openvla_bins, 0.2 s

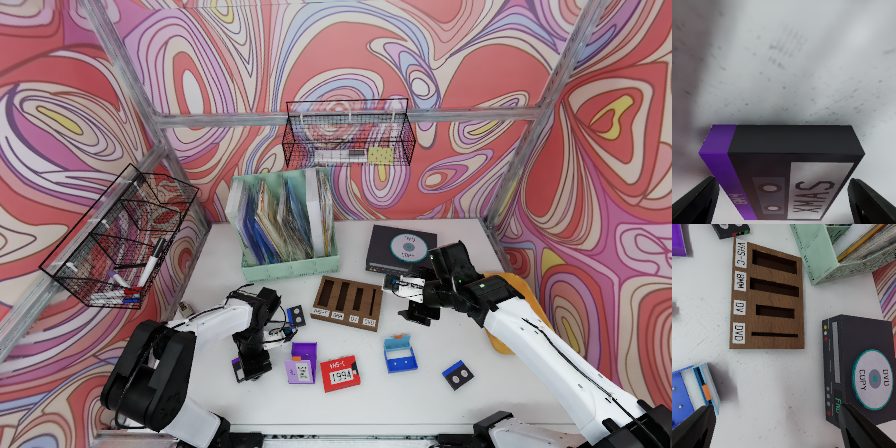R 174 179 720, -42 24 87, 22 -91 36, 82. L -234 381 795, -19 78 60, 48 61 -63, 87. Camera 843, -3 -70 -71

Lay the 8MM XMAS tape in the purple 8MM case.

128 128 128 128 128 128 232 128 128 128 128 128 128 238
